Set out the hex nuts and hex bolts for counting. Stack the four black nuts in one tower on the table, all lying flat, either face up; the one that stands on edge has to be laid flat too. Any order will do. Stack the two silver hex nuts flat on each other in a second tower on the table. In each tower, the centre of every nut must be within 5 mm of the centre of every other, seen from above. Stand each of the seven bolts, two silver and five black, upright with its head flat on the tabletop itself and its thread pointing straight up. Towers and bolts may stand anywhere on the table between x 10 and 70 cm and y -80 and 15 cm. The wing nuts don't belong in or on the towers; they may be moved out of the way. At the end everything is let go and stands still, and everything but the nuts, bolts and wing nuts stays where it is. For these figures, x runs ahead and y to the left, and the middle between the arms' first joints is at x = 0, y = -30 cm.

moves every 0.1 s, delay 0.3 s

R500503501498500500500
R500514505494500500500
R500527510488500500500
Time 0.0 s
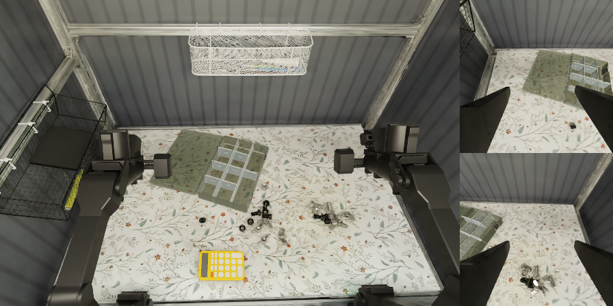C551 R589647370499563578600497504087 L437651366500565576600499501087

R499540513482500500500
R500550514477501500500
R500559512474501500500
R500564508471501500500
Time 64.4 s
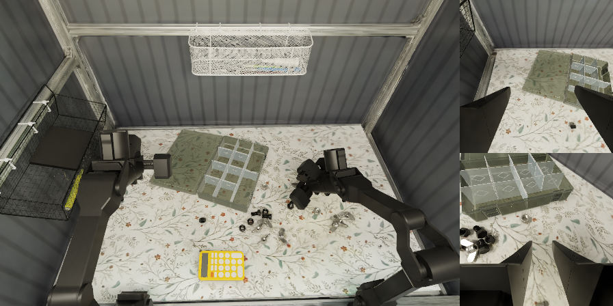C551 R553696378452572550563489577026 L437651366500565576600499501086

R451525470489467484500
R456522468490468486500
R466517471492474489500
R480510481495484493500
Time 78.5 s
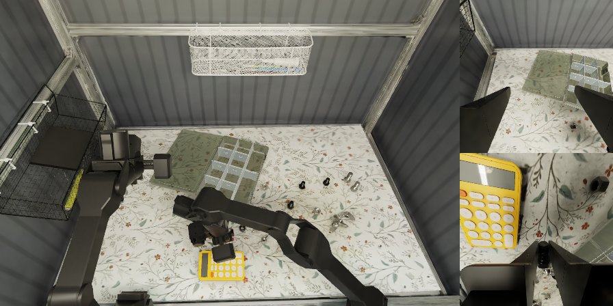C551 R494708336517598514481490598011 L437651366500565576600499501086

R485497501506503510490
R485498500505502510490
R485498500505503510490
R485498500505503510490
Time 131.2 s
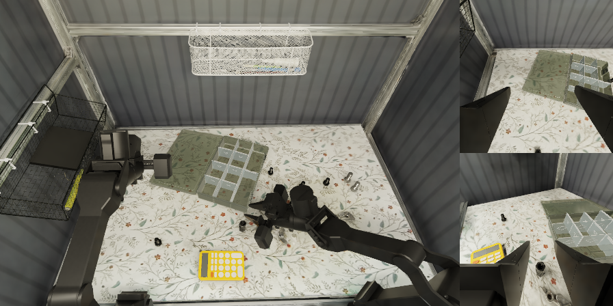C551 R511683346417540538542501591032 L437651366500565576600499501086

hold
hold
hold
hold
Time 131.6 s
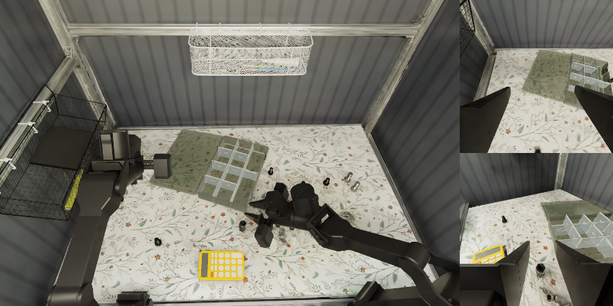C551 R511682346417540538542501591032 L437651366500565576600499501086

hold
hold
hold
hold
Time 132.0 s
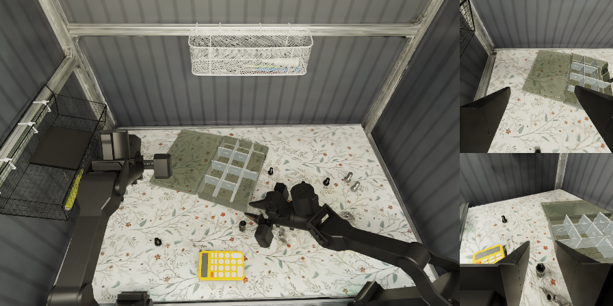C551 R511682346417540538542501591032 L437651366500565576600499501086

hold
hold
hold
hold
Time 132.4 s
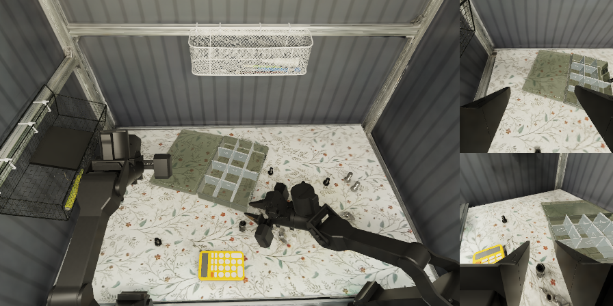C551 R511682346417540538542501591032 L437651366500565576600499501086

done
